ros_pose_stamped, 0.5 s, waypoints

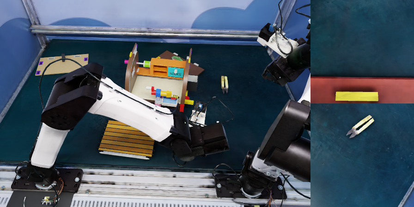R 249 -361 264, 62 15 -77, 62 -69 37, 72. L 137 -146 62, 68 -26 -69, -33 -94 2, 60. Camera -296 -34 686, 67 3 -74, 4 -100 0
right_pose: {position: {x: 0.2491, y: -0.3606, z: 0.2636}, orientation: {x: 0.858, y: 0.387, z: 0.332, w: 0.064}}
right_gripper: {position: 0.0724}
left_pose: {position: {x: 0.1374, y: -0.1458, z: 0.0617}, orientation: {x: 0.906, y: -0.152, z: 0.388, w: 0.077}}
left_gripper: {position: 0.0597}

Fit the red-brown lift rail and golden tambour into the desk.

right_pose: {position: {x: 0.2487, y: -0.3597, z: 0.2636}, orientation: {x: 0.857, y: 0.390, z: 0.332, w: 0.063}}
right_gripper: {position: 0.0733}
left_pose: {position: {x: 0.1516, y: -0.1512, z: 0.0317}, orientation: {x: 0.910, y: -0.161, z: 0.376, w: 0.065}}
left_gripper: {position: 0.0600}
